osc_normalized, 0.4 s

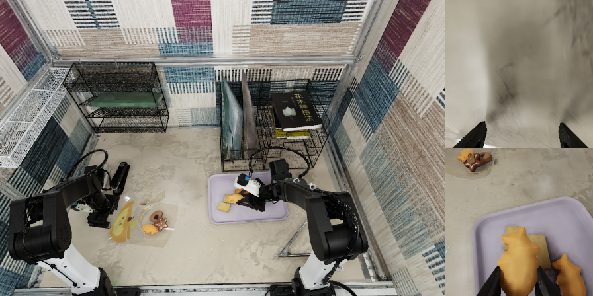R 309 -129 83, 15 79 -59, 97 -22 -4, 33. L 275 368 21, 0 3 -100, 99 -13 -1, 70. Camera -123 -68 909, 63 0 -77, -2 -100 -2

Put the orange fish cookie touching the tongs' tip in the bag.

[-0.143, 0.250, -0.029, 0.029, -0.001, 0.009, 1.00, 0.000, 0.000, 0.000, 0.000, 0.000, 0.000, -0.52]
